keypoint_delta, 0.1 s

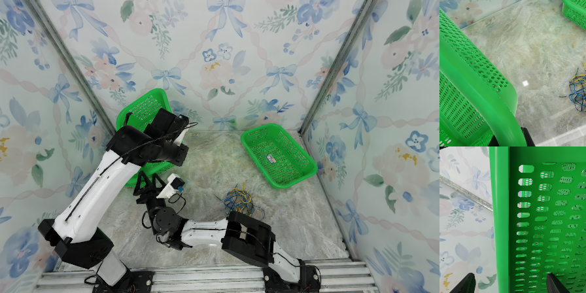R -238 574 330, -38 -23 89, 34 86 37, 66. L -134 515 393, 13 81 57, 92 12 -37, 17. Camera 848, 1 78 63, 100 -2 0

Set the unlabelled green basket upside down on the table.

R495498505505499501498492499 L501501500483499506515503493
